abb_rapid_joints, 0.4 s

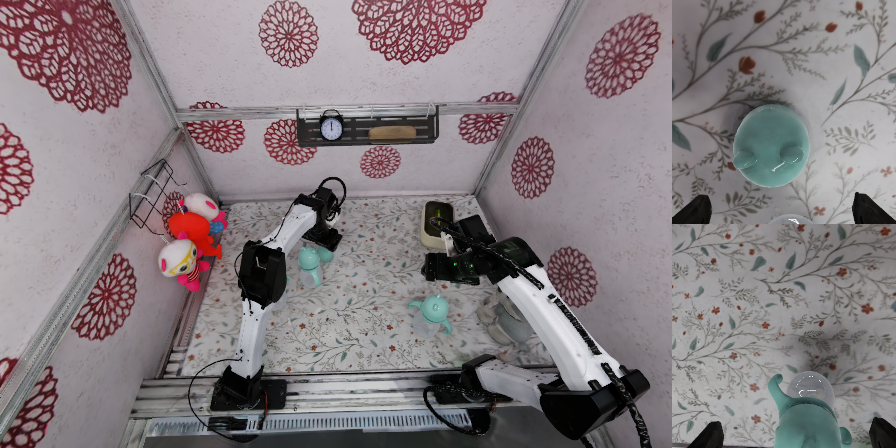R joints 18 67 76 -75 -1 24, 233 -220 241, 39 14 -91, -5 -98 -18, 82. L joints -24 132 119 -66 2 6, 449 95 92, 18 -12 -98, -52 -85 1, 82. Camera -138 54 895, 64 0 -76, -3 -100 -2
T_ROB_R: MoveAbsJ [18.5,67.2,75.8,-74.8,-1.3,24.2], vmax, fine, tool0;
T_ROB_R: g_MoveTo 81.8;
T_ROB_L: MoveAbsJ [-24.2,131.8,119.1,-65.8,2.1,6.3], vmax, fine, tool0;
T_ROB_L: g_MoveTo 81.7;

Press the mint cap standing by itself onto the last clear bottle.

T_ROB_R: MoveAbsJ [18.4,67.4,75.8,-74.7,-1.3,24.1], vmax, fine, tool0;
T_ROB_R: g_MoveTo 82.6;
T_ROB_L: MoveAbsJ [-23.9,132.7,119.7,-67.0,1.4,5.8], vmax, fine, tool0;
T_ROB_L: g_MoveTo 82.9;
